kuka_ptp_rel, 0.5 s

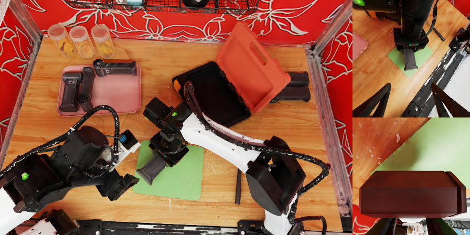R joints 50 114 88 -60 -18 92, 212 27 69, -20 26 -94, -67 -74 -7, 50. L joints -44 55 57 -61 11 2, 148 116 198, 24 -50 -83, -77 -62 15, 82. Camera -2 -4 852, 41 -1 -91, 0 -100 2

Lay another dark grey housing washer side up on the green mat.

R: PTP_REL {A1 0.51, A2 0.10, A3 0.13, A4 0.28, A5 -0.22, A6 -0.20}
R: GRIP(7.8)
L: PTP_REL {A1 -22.97, A2 -13.25, A3 -16.49, A4 9.13, A5 -20.32, A6 -13.09}
L: GRIP(83.4)
